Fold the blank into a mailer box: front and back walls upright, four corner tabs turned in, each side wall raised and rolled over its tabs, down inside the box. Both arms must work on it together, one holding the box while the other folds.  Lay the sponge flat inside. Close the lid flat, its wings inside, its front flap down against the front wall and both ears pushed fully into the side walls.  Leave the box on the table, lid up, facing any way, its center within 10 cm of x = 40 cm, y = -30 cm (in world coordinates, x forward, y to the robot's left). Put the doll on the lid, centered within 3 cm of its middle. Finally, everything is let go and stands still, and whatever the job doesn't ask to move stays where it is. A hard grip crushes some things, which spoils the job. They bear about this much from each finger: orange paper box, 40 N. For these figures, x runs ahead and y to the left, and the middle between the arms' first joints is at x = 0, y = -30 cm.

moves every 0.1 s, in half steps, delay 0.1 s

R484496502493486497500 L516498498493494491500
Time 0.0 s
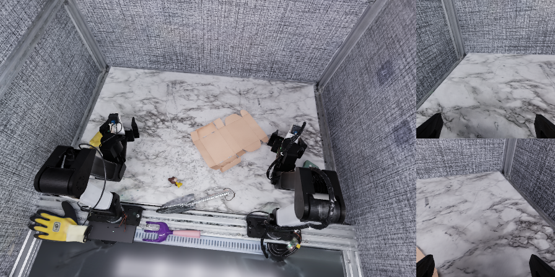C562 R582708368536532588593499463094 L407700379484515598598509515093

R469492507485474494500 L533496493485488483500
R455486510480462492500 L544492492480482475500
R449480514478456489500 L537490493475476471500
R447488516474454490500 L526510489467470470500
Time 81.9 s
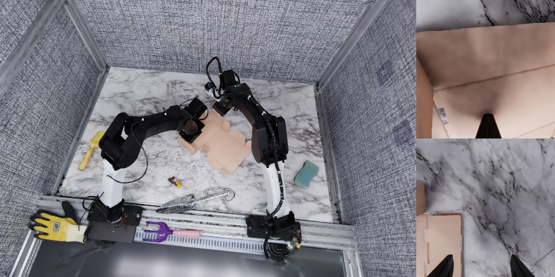C562 R512718409482591539563480575056 L485729376522595522566469569000

R501524487492500499500 L442586430464498531500
R500524489492500499500 L442586430464498531500
R501520492494500500500 L442586430464498531500
R500516494 L442586430464498531500
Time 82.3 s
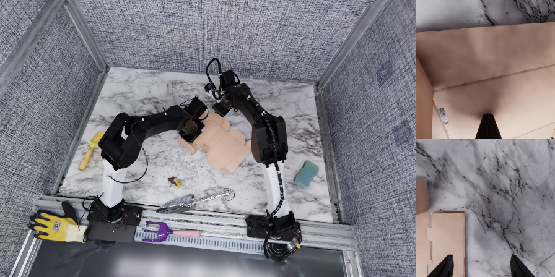C562 R512720408482591536563482576056 L485729376522595522566469569000

R501508496 L442586430464498531500
L442586430464498531500
L442586430464498531500
L442586430464498531500
R489502485491500505500 L442586430464498531500
R475506471484500513500 L442586430464498531500
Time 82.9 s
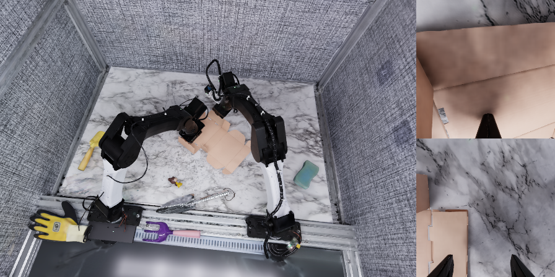C562 R512721407482592534563484576056 L485729376522595522566469569000

R467510459477500519500 L442586430464498531500
R464512460475502520500 L442586430464498531500
R471510469480502518500 L442586430464498531500
R477514476487502512500 L441586432464498531500
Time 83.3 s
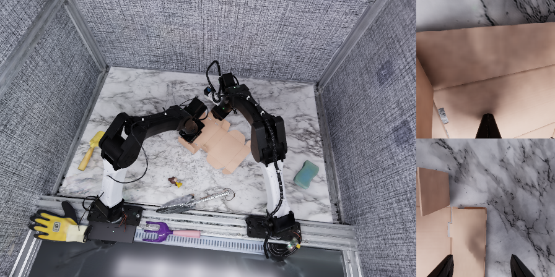C562 R509723403475593526563495577056 L485729376522595522566469569000

R481514484493502508500 L442586430464498531500
R485512488496502505500 L442586430464498531500
R488514493 L442586430464498531500
R488516497 L442586430464498531500
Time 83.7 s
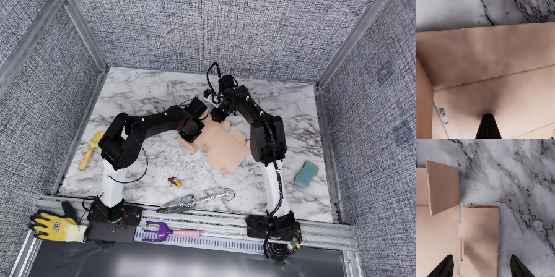C562 R508725400473594521564501577056 L485729376522595522566469569000

R489516500 L442586430464498531500
R491520501 L442586430464498531500
R493524502 L442586430464498531500
R494520500 L442586430464498531500
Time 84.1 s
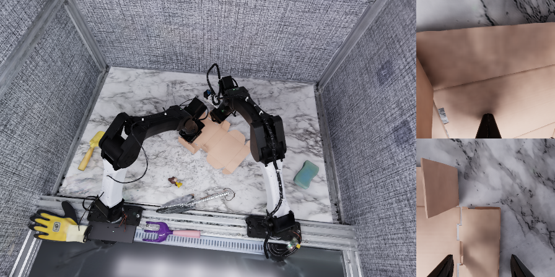C562 R508726401472593522564501577056 L485729376522595522566469569000

R494516500 L442586430464498531500
R494510500 L442586430464498531500
R494506500 L442586430466498532500
R494506500 L442586430464498531500
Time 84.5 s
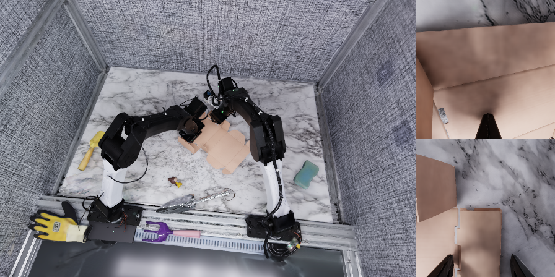C562 R508728401472594522564501577056 L485729376522595522566469569000

R494506498 L442586430464498531500
R494506498 L442586430464498531500
R495506496 L442586430464498531500
R496502499 L442586430464498531500
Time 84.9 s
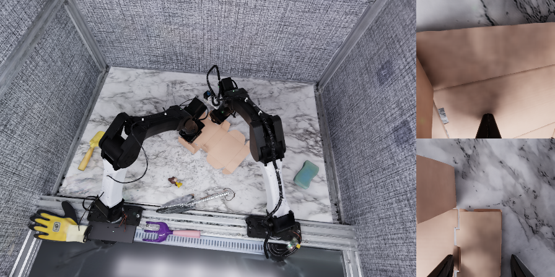C562 R507728401472593522564502577056 L485729376522595522566469569000

R496500499 L442586430464498531500
L442586430464498531500
L442586430464498531500
L442586430464498531500
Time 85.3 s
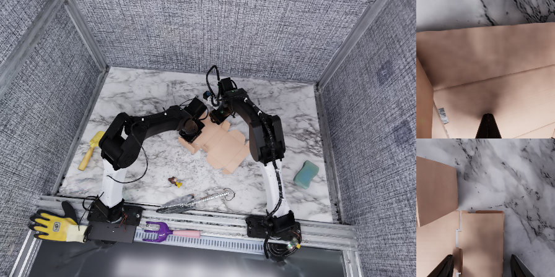C562 R507729400471593522564502577056 L485729376522595522566469569000

L442586430464498531500
L442586430464498531500
R507500505 L442586430464498531500
R511500511 L442586430466498532500
R515500517 L442586430464498531500
R514500518 L442586430464498531500
R517500517 L442586430464498531500
R521500517 L442586430464498531500
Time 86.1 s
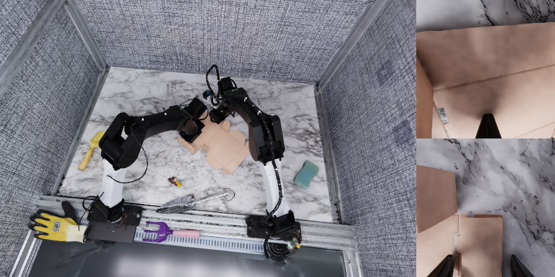C562 R506729402470593521564503577056 L485729376522595522566469569000

R525500518 L442586430464498531500
R525500518 L442586430464498531500
R523500513 L442586430464498531500
R520500510 L442586430464498531500
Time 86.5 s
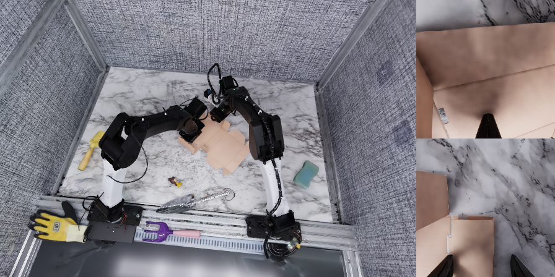C562 R507729403470593521564503577056 L485729376522595522566469569000

R519500507 L442586430464498531500
R519500507 L442586430464498531500
R519500507 L442586430464498531500
R519500507 L442586430464498531500
R519500507 L442586430464498531500
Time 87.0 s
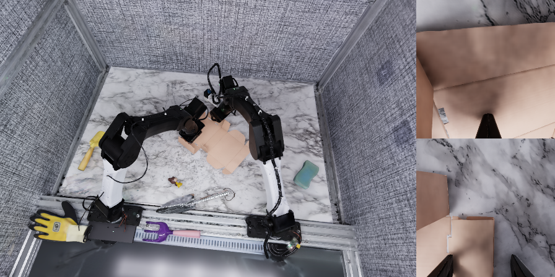C562 R507729403469593521564504577056 L485729376522595522566469569000

R519500507 L442586430464498531500
R517500507 L442586430464498531500
R515500506 L442586430464498531500
R515500506 L442586430464498531500
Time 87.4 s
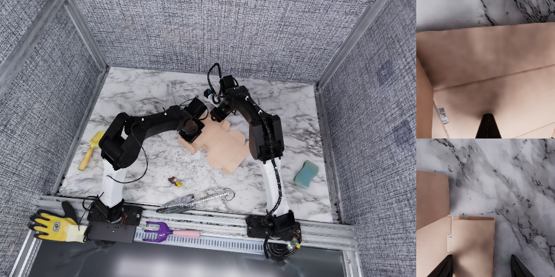C562 R507729403469593520563504578056 L485729376522595522566469569000

R515500506 L442586430464498531500
R515500506 L442586430464498531500
R513500505 L442586430466498532500
R513500505 L442586430466498532500
R512500507 L441586432466498532500
R512500507 L442586430466498532500
R509494506 L441586432466498532500
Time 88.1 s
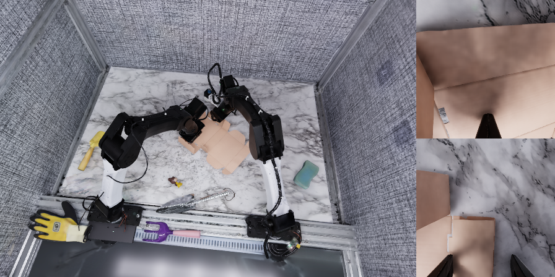C562 R507729403469593520563504578056 L485729376522595522566469569000

R507488505 L441586432466498532500
R507484505 L442586430466498532500
R506478507 L439586431466498532500
R507474509 L439586431466498532500
